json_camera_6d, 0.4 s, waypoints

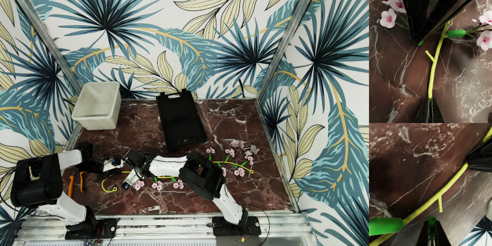R -234 221 902, -41 19 89, -72 -67 -19, 9. L -329 245 893, 65 37 67, 12 81 -57, 5. Camera 880, 1 -60 -80
{"right": {"position": [-0.234, 0.221, 0.902], "rotation": [-0.566, 0.717, -0.408, -0.717, -0.672, -0.186], "gripper": 0.009}, "left": {"position": [-0.329, 0.245, 0.893], "rotation": [0.752, -0.455, -0.477, 0.125, 0.809, -0.574], "gripper": 0.005}}

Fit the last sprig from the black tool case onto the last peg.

{"right": {"position": [-0.239, 0.218, 0.900], "rotation": [-0.573, 0.715, -0.401, -0.708, -0.678, -0.197], "gripper": 0.002}, "left": {"position": [-0.333, 0.259, 0.894], "rotation": [0.773, -0.461, -0.435, 0.125, 0.784, -0.608], "gripper": 0.000}}
